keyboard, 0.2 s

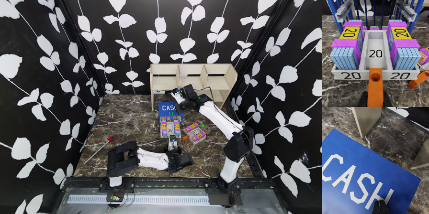R 112 662 545, -34 80 50, 82 0 57, 2. L 72 780 360, -1 37 93, 100 -1 2, 16. Camera 883, 1 77 64, 100 -1 0

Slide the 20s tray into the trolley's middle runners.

L> d6 r1 w7 q1 x16
